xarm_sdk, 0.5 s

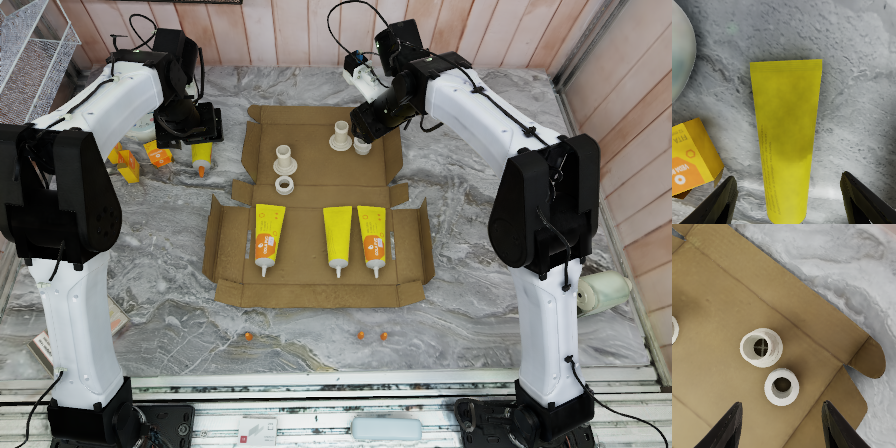R 526 -80 88, 39 30 -87, 61 -79 1, 56. L 515 256 48, 27 3 -96, 15 -99 1, 74. Camera -5 8 702, 45 -3 -89, -2 -100 3
right.set_servo_cartesian([525.8, -79.5, 88.4, 179.7, -29.7, 38.0])
right.set_gripper_position(516)
left.set_servo_cartesian([514.7, 255.5, 48.2, 179.4, -15.8, 8.7])
left.set_gripper_position(675)

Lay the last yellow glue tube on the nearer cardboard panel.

right.set_gripper_position(525)
left.set_servo_cartesian([511.8, 256.4, 21.8, 179.7, -14.8, 8.5])
left.set_gripper_position(684)
